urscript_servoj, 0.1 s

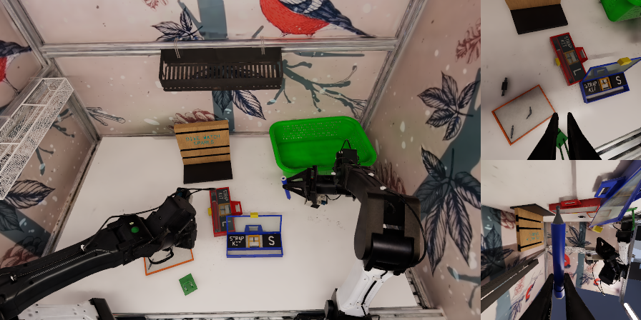R joints -10 102 66 -38 -74 104, 363 -204 170, 23 93 -28, -97 23 -2, 13. L joints -51 72 51 -38 -14 -35, 230 87 147, 50 -25 -83, -24 -96 14, 14. Camera -116 -58 876, 63 0 -77, -2 -100 -1
servoj([-0.1701, 1.7887, 1.1525, -0.6635, -1.2839, 1.8198]) # right
rq_move(218) # right
servoj([-0.8904, 1.2589, 0.8964, -0.6564, -0.2370, -0.6123]) # left
rq_move(214) # left

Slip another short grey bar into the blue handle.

rq_move(255) # right
servoj([-0.7708, 1.2312, 0.8849, -0.8420, -0.1370, -0.5112]) # left
rq_move(209) # left
